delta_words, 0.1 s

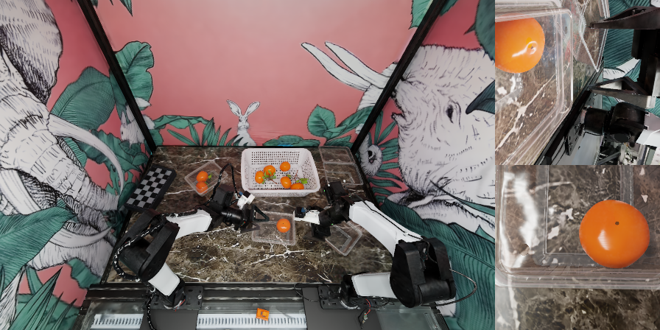R 239 790 344, -52 85 4, 10 2 99, 80. L 62 755 347, 93 35 -9, 35 -94 -2, 79. Camera 882, 1 77 64, 100 -1 0

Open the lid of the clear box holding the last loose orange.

R open 1 L left 1 down 9 near 2 tipaway 0 open 1
